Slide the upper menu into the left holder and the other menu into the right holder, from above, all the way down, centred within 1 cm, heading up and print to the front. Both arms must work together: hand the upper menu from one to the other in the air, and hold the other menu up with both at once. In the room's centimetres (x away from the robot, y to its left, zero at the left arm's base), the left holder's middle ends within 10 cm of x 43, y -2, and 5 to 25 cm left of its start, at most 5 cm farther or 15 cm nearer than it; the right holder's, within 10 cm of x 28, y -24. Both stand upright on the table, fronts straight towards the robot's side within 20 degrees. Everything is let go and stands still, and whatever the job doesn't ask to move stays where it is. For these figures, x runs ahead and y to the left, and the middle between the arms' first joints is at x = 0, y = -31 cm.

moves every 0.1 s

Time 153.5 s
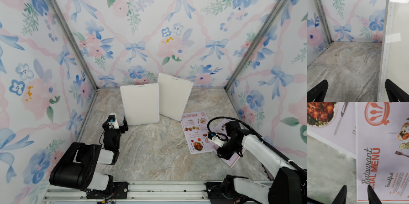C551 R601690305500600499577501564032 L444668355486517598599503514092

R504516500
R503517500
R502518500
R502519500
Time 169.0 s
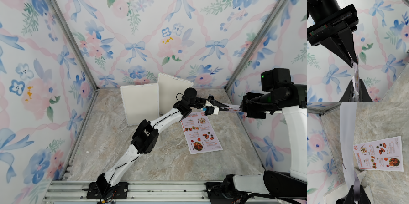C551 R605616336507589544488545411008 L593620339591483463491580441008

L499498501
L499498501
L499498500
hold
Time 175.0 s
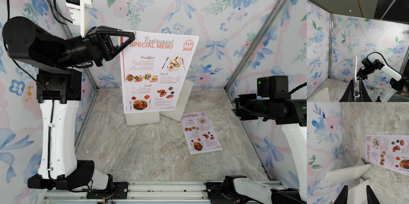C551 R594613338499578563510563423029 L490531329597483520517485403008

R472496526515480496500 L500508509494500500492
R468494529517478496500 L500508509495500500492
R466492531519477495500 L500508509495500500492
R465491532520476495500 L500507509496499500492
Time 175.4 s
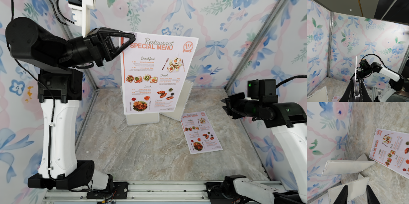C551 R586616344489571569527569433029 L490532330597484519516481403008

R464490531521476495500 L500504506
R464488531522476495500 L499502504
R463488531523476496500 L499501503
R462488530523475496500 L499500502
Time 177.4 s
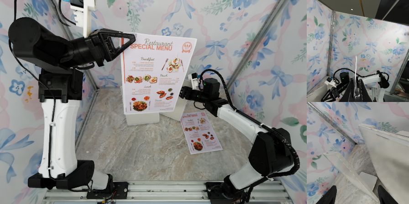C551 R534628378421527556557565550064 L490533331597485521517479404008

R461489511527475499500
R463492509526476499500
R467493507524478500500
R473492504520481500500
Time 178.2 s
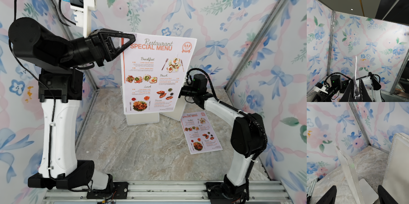C551 R518628383407514533535542584064 L490533331597485521517479404008

R486498501511490501500
R487498501510490501500
R487498501510490501500
R487497501509491501500
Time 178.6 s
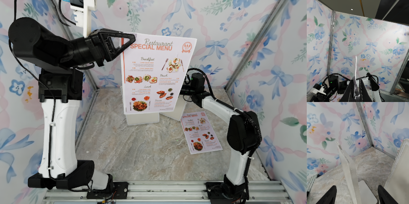C551 R516629384405512528530537588064 L490533331597485521517479404008

R490499500507493501500
R492499499505494501500
R494499499504496501500
R495499500504496501500
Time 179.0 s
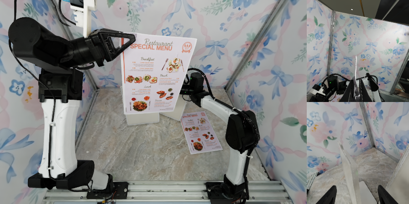C551 R514628384404512525527534590064 L490533331597485521517479404008

R496499500503497501500
R496499500503497501500
R496499500502497501500
R497499500
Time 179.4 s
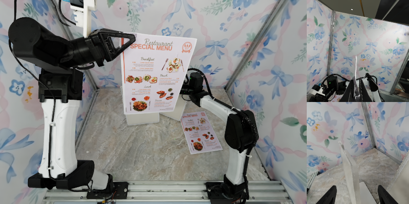C551 R514628384403511523526532591064 L490533331597485521517479404008

hold
hold
hold
hold
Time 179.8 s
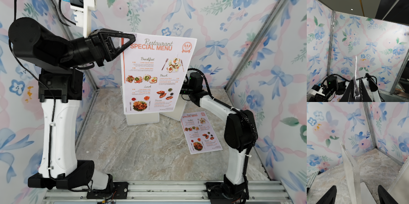C551 R513628384403510522524532592064 L490533331597485521517479404008

hold
R494499499501497500500
R488498496501494500500
R478499497500493500490
R472503497498492500490
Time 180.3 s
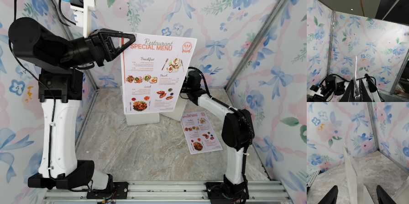C551 R509626384402508517519528594058 L490533331597485521517479404008

R471507499497493499495
R474511501496494498500
R485511501495497498500
R495509501496499498500
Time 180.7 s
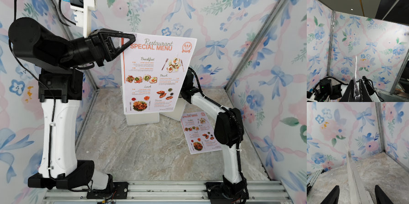C551 R500627384401508511512528595055 L490533331597485521517479404008

R501507500496500498460
R502506501497500499460
R502505501497501499464
R502505502497502499482
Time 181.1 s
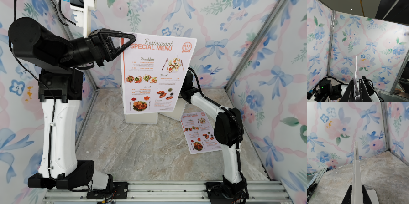C551 R500627381400508506508530595013 L490533331597485521517479404008

R503506509498506498488
R503506507499504498488
R503505507499504498488
R502499506499504498490
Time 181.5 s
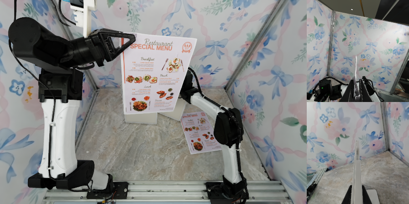C551 R499627382400508506508530595013 L490533331597485521517479404008

R502492506499504498490
R503485501499502499490
R504478496499500499490
R510474481500495500490
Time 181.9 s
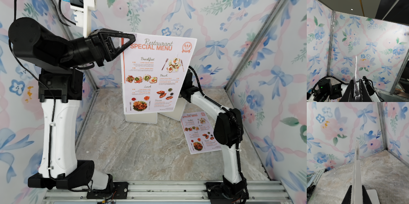C551 R499626383401510509512531594013 L490533331597485521517479404008

R516469467500491501490
R516469465500490501490
R522470455500486502490
R524471446501482503490
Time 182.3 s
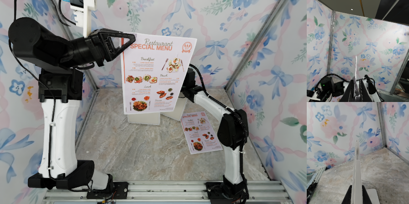C551 R502625380401513510513532594013 L490533331597485521517479404008

R522471446501481504490
R521472440501479505490
R521472436501477506490
R518472440501479506490
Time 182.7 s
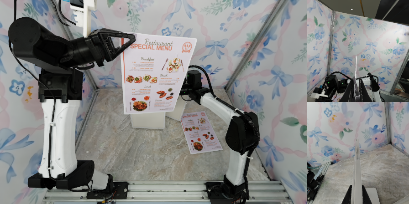C551 R511625371401515503507531595013 L490533331597485521517479404008

R518471436500478506490
R519471433501478507490
R517471437500480507490
R517471434499480507490
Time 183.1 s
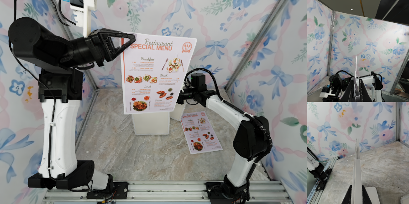C551 R515625360401516495501531595013 L490533331597485521517479404008

R517471432499480508490
R515470437500482508490
R515471435499482509490
R515471435498482509490
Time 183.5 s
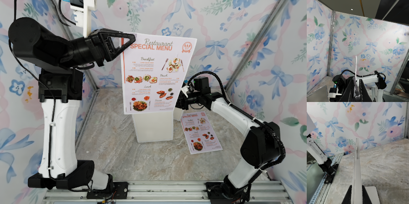C551 R519625349402518490495530595013 L490533331597485521517479404008

R514471435499483510490
R512472437498484510490
R509472441497484510490
R506472447497485510490
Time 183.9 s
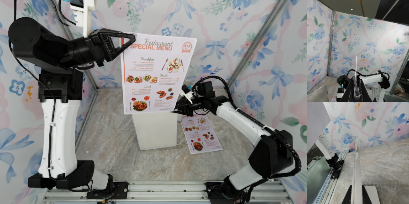C551 R522624339403518485491530595013 L490533331597485521517479404008

R503471451497485510490
R503471453497486511490
R501473458497486511490
R501474462497487511490
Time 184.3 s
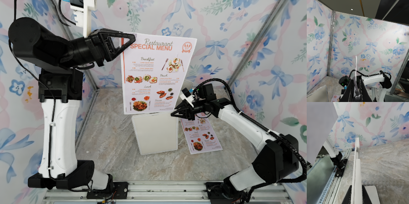C551 R522625333403518482489530595013 L490533331597485521517479404008

R501476468497488511490
R501479471498488511490
R501482472498489510490
R501486474497489510490
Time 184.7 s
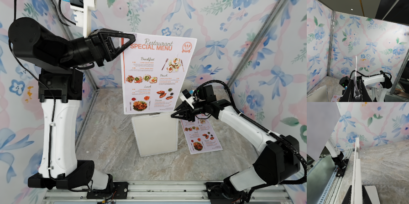C551 R522625332403517481487530595013 L490533331597485521517479404008

R501490475497489509490
R501493476497490508490
R501495478497491508490
R500495479496491507490
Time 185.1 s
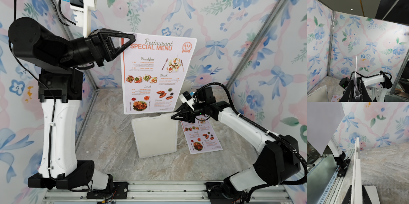C551 R523626330403514478483529594013 L490533331597485521517479404008

R500496481496492506490
R500497483497493505490
R500500483497493505490
R500503483497494505490
R500503483496494505490
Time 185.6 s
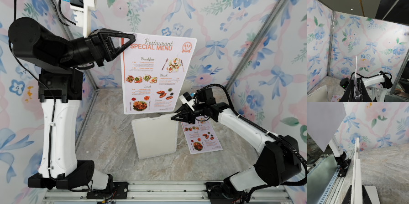C551 R523627329403513478482528594013 L490533331597485521517479404008

R500503484496493504490
R499503485496493503540
R499503486496493503540
R499501487495494504536
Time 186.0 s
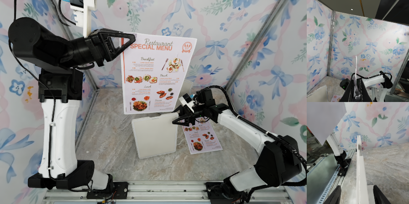C551 R523629329404513477482529594052 L490533331597485521517479404008

R499496487496494505509
R500492488497494505505
R500486490499494505500
R501487493500496505500
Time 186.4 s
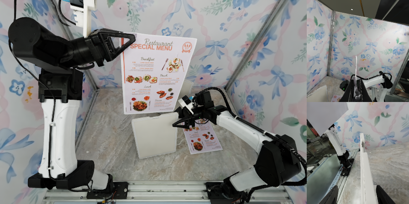C551 R522630327404511474478532592059 L490533331597485521517479404008

R501489495501497503500
R501492497
R501494498
R500497499
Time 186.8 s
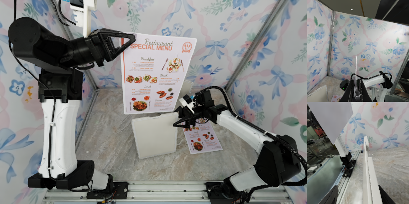C551 R523628326404509472476531592059 L490533331597485521517479404008

hold
hold
hold
R502493502500502500500 L505501505500501501492
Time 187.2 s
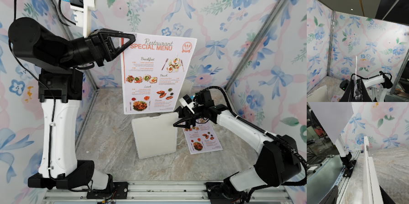C551 R523627325405509472475531592059 L490533331597484521517479404008

R503487505500504500500 L509502510499502501492
R504480508500505500500 L512508513
R506478511500507500500 L514516517497502501492
R505477512500507499500 L512523516496501501492
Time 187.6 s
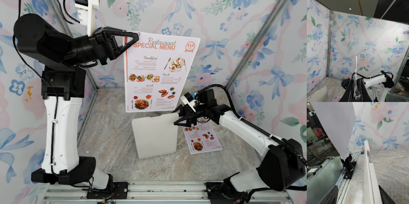C551 R523623326404508474478532592059 L492533332597485518515481403008

R505473513501507500500 L510526515497500501492
R504472512501505500500 L506525515
R503475511501504500500 L503516510
R502484509 L500508508505499500492
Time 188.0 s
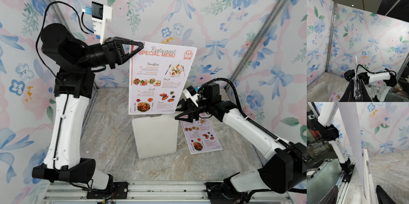C551 R523614328403508477480528594059 L494542339597487519515474405008

R503495507498503499500 L499504510505499499492
R503503506496503498500 L497505516505499499492
R503504506497503498500 L497508524
R503503506497503498500 L496512530
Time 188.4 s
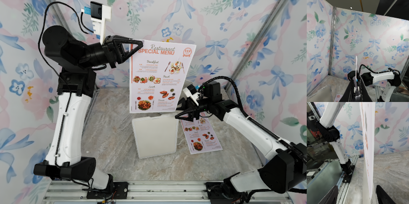C551 R523613328403508477480529593059 L493542342597485519516480403008

R503503507498503499500 L496515532
R502502507 L498511521
R501502505 L499505508
R500505503 L501503498
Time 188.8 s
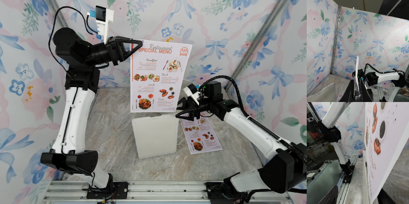C551 R524613329403508478482531593059 L492546350597485520517478404008

R500508501 L501506495
R500511499 L501510495
R501513498 L501512494
R501509498 L501508491
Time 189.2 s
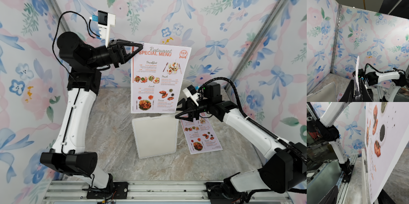C551 R524615329403509479482532593059 L492549351597486521517477404008

R501505498 L501505489
R501502497 L501504488502502501492
R501502495 L502504490
R501501493 L502505492
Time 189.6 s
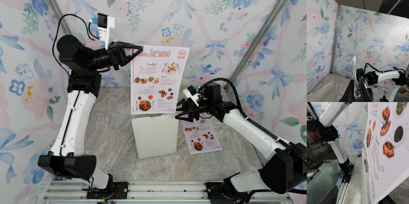C551 R524615329403509479483531593059 L492550349597485520517478404008

R502501492 L502505493
R501501491 L502505493
R501501491 L502503493
R500502493 L502502489
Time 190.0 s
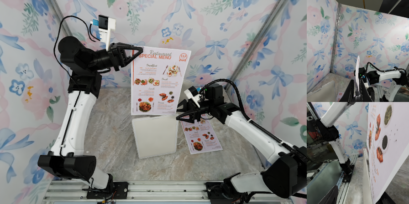C551 R525614327403508479483531594059 L492551349597485520517477404008

R500503495 L502501485
R499504500 L501500480
R498505504 L501499477502501500492
R497505509 L500500477502501499492
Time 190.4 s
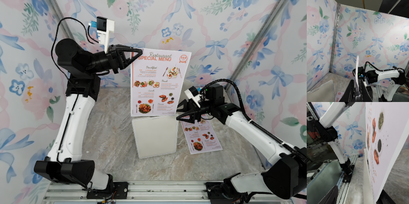C551 R525614327402508479483530594059 L492551345597485520517477404008

R496505514 L499500479502501498492
R496505512 L496501491499499497492
R498505508 L493503502496498496492
R499505503 L494505506496497497492
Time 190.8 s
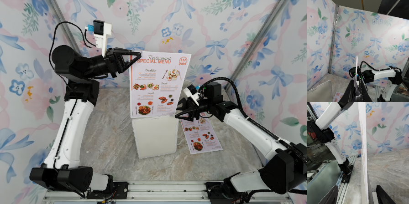C551 R524615329402509480483531594059 L491551343596483521516477404008

R499504503 L497506506496497497492
R499504503 L502505504497498498492
R499504503 L504504502498499498492
R499504502 L505504501
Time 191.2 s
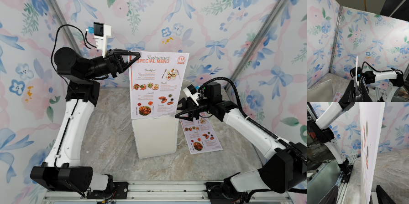C551 R524615330403509479483531594059 L490553345596482523518474405008

R499503501 L505506502498499499492
L504508500
L502510498
L499512497499499498492
